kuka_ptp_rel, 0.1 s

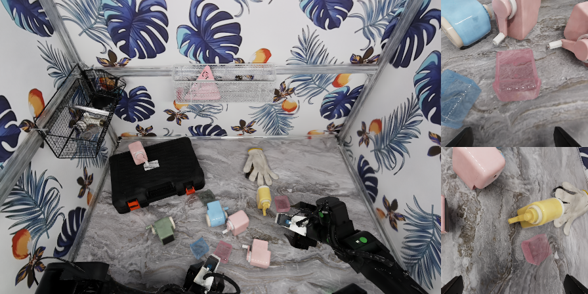R joints 21 48 34 -31 -11 -55, 238 -182 141, 58 42 -70, 82 -29 50, 88. L joints -92 73 13 4 -49 -44, 122 81 36, 75 -37 -55, -49 -87 -8, 71. Camera -96 56 872, 67 -1 -74, -2 -100 0

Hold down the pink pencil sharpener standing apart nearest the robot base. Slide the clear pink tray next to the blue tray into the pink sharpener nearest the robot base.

R: PTP_REL {A1 1.45, A2 1.34, A3 0.75, A4 -0.94, A5 0.21, A6 -2.57}
R: GRIP(88.8)
L: PTP_REL {A1 -0.01, A2 -0.02, A3 -0.03, A4 -0.12, A5 0.21, A6 0.00}
L: GRIP(69.9)
